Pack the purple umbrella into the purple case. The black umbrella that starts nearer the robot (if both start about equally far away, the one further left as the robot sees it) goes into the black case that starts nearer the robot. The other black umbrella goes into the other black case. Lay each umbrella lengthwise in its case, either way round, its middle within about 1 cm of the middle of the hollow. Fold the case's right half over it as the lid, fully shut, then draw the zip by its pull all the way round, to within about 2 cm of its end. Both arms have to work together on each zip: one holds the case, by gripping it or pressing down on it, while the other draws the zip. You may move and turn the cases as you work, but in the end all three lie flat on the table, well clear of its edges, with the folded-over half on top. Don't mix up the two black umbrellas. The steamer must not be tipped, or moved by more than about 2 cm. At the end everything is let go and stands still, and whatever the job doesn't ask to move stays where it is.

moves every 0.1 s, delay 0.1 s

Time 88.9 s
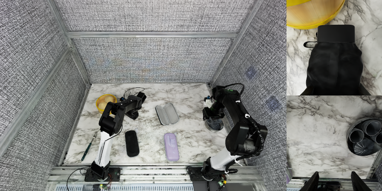C550 R608687355501600498600499505054 L471718392457585532561500579052

L500497500500500500495
L500497500500500500505
L500497500
L500497500
L500497501
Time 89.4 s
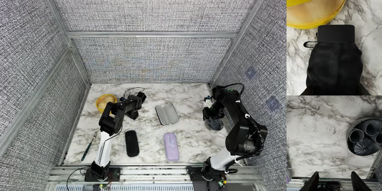C550 R608687355501600498600499505054 L471718392457585532561501579052

L501497501
L501497502
L501498502
L501498503
L501498503
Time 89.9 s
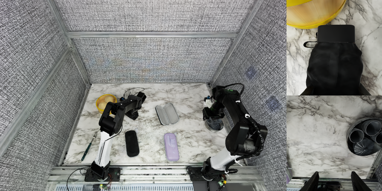C550 R608687355501600498600499505054 L471718391457585531561501579052

L501498503
L501498503
L501498503
L501498502
L500499502
hold
L500492499498500502500
L501485497495500503500
L501471497494500503500
L500465495494501503500
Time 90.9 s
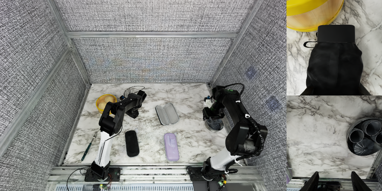C550 R608687355501600498600499505054 L472712394458585532561500579052

L511461496497505501500
L524457500501508499500
L548468493501516498500
L569479484501523498500
L581493474498528499500
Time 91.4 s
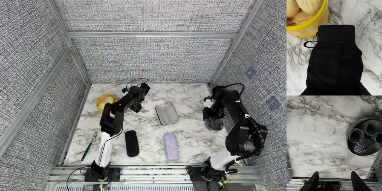C550 R608687355501600498600499505054 L487697394465584541572496569052

L584501472497530500500
L582502477498529499500
L580503481499528499500
L576508484499526499500
L573516484498524500500
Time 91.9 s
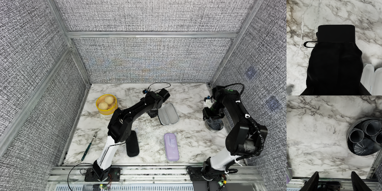C550 R608687355501600498600499505054 L517692385484584551592493540052

L560520488498519501500
L550519490499515501500
L533517494499510501500
L521515496498506501500
L510515500498503501500
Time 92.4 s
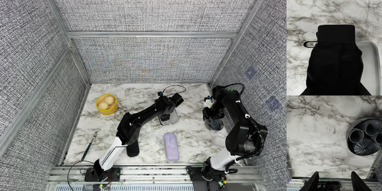C550 R608687355501600498600499505054 L536693380495584554597492522052

L506516500498502501500
L504518499497502502500
L504518499497501502500
L504518499498501502500
L504518499
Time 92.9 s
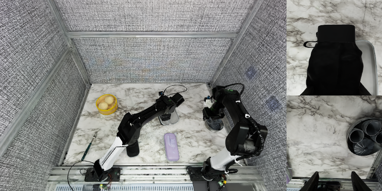C550 R608687355501600498600499505054 L536693381495584554597492521052

L504516499
L503512500
L502507500
L502502500
hold
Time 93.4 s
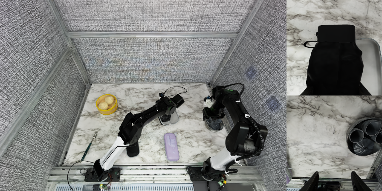C550 R608687355501600498600499505054 L537697381494584553598493521052

hold
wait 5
L504512503501499498500
L510523507502499496500
L509529506502499497500
L509529506502499497500
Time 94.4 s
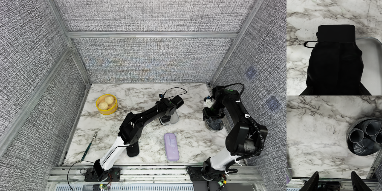C550 R608687355501600498600499505054 L537704382494584553598493521053

L506526504501499497500
L505522503501499497500
L502518502501499497500
L501517501
L497516499500499499500
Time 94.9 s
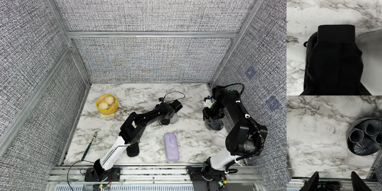C550 R608687355501600498600499505054 L537714381494585553598494521053

L495513498500499500500
L498506499
L499503499
L500499499500499499514
L501498500500499499511
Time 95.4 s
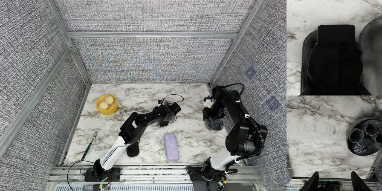C550 R608687355501600498600499505054 L536717381493584553598495521059

L501498500500499498507
L501498499
L501498499
L501498499
L496486496498499501500
L491474492496498503500
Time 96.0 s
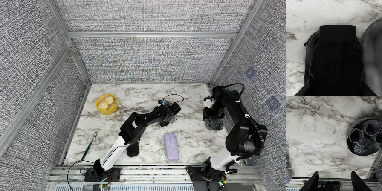C550 R608687355501600498600499505054 L536716381493585553598495521063

L491460486497497502500
L492450481498496502500
L497443469500498501500
L503439460501501500500
L504448464502502500500
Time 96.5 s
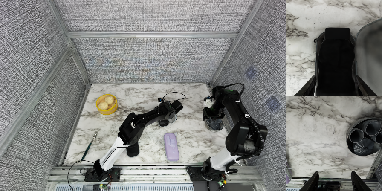C550 R608687355501600498600499505054 L538701372494586552597493522063

L503458473502502500500
L497474488
L491485498501498502500
L490489501501498503500
L491489502502498502500
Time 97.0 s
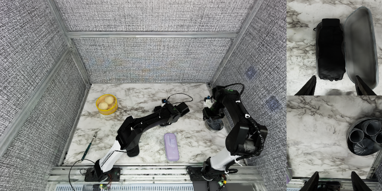C550 R608687355501600498600499505054 L540695366497586552598492520063

L492488502502498502500
L492488502502498502500
L493488503
L495490503
L497493502
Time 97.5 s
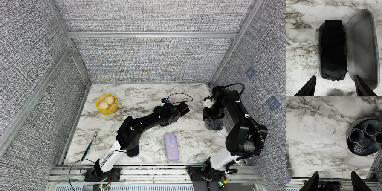C550 R608687355501600498600499505054 L539693366495585553598493521063

L498496502
hold
hold
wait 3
R480501508499499508495 L511500498492510483495
R459501515498499517495 L521500496484520467495
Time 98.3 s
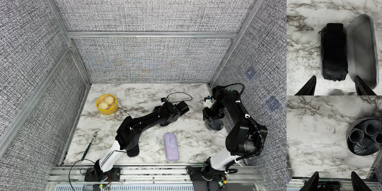C550 R607687355499600498600501505052 L537693366499587550597489520060

R441501528497496523490 L501500497477523458490
R428503538495493527490 L485496501475524455490
R423504542494492528490 L468500513480518458490
R422504540493493528490 L462503522485513461490
R424504545496492527490 L478519522490509470490
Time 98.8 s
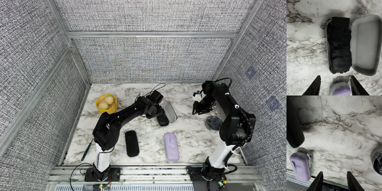C550 R582688371472596493595528515034 L516694374542587526585452522042

R426504550499491525490 L494532519494507477490
R439517551501492521490 L519545506496509485490
R451529547502494516490 L532559496495510491490
R470541525499497511490 L532558492494509495490
R483546510497499507490 L529550491495508496490
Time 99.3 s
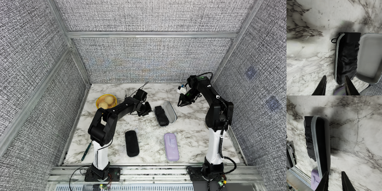C550 R566696388457590492587544522018 L516707378552583521580444524026

R488540499496501505491 L524536493497506496490
R489536497495502504493 L521531494497505496490
R481522496495502504495 L516526493497504497491
R473510494495501504495 L513522492496504498493
R464499495497501504500 L511518492496504497495
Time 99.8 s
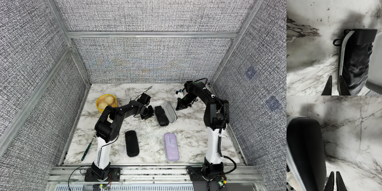C550 R562705385456589488587546518000 L520713378553583519580444522005

R460492495498501504500 L510516493497504497495
R458490497500501504500 L507519488495505499500
R458487499503502503500 L505521482492506500500
R463492499504503498500 L492506477492507501500
R468498498505503493500 L480489474493507501500
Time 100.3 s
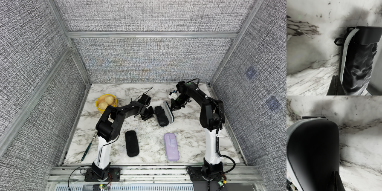C550 R550704383457589487588545517000 L521715377553583515580445522000

R467504496506501489500 L466470473495506500500
R465509497507499486500 L455451476498505498500
R472513498507499487500 L452447484501503497500
R480516501506500489500 L455454486501502497500
R489518502504501492500 L468474485499503498500
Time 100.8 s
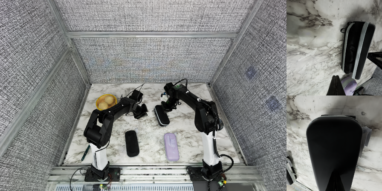C550 R537706379471595491592530524000 L505697374554582518579443521000

R492521500501501493500 L479488485497503499500
R495519500500500495500 L491499485496504499500
R496516501500500497500 L497503487497504499500
R499516496497500497500 L500503489498504498500
R502516492495500496500 L501501490498504498500
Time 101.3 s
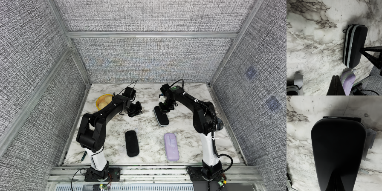C550 R537708379476597494594525523000 L499694372553583517580444522000

R505507493496501493507 L501500491499504498500
R508499495497501491507 L501500492499503498500
R508493496498501487519 L501500494499503498500
R506487498500500485517 L501500496
R502487499501499484529
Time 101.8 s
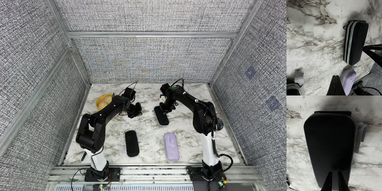C550 R539703379486599496596514522023 L499693370555582515580443520000

R500490498501499483521
R499495499501499486523
R498498500501499488513
R498502500500500491511
R497505502500500494505
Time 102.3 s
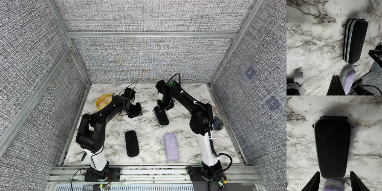C550 R538697379498600500597502524053 L499693370556582514579443520000

R498508500499500495500
R498509500498500496500
R497509500498500497500
R497510501
R497510500
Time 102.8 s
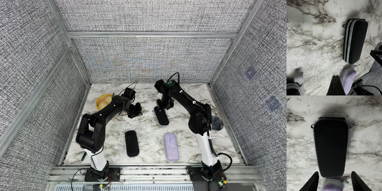C550 R538696379500600500597500524054 L499693370556582514579443520000

R496510500
R496509500
R497505500
hold
R500498501
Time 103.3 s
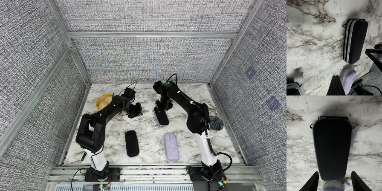C550 R537699379502600498597499524054 L499693370556582514579443520000

hold
hold
hold
R501500500500500500537
R501500500500500500537
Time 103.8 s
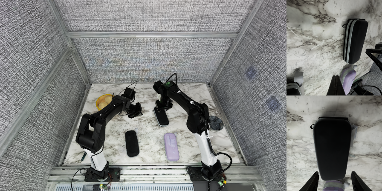C550 R537699379502600499597499524071 L499693370556582514579443520000

R501500500500500500520
hold
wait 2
R498504496503501502495
R495508491506501504495
R496512481505501504504
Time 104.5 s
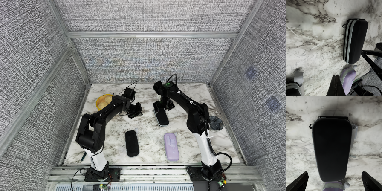C550 R539704377503600496597498523087 L499693370556582514579443520000

R493505480507499505505
R491503491508499505500
R491507500507500505500
R492512507507500505500
R493516507505500504500
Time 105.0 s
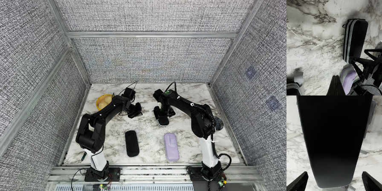C550 R539711370503600498597498524091 L499693370556582514579443520000

R494517505504500503500
R494517505504500503500
R497520501502500502500
R499521497500500500500
R499515499
